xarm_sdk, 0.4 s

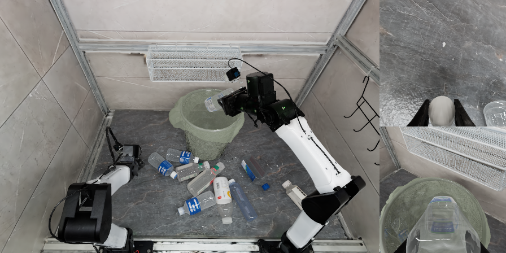R 439 -69 389, 77 41 -48, 51 -85 10, 57. L 345 338 49, 54 23 -81, 60 -78 18, 28. Camera -115 74 874, 65 -1 -76, 0 -100 1
right.set_servo_cartesian([438.9, -69.0, 388.8, 168.6, -60.6, 40.9])
right.set_gripper_position(526)
left.set_servo_cartesian([345.4, 338.4, 48.8, 167.7, -33.9, 44.4])
left.set_gripper_position(261)

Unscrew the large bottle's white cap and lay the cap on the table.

right.set_servo_cartesian([471.5, -52.9, 323.6, 176.8, -48.9, 33.9])
right.set_gripper_position(158)
left.set_servo_cartesian([352.6, 352.9, 51.5, 174.9, -45.5, 38.6])
left.set_gripper_position(0)
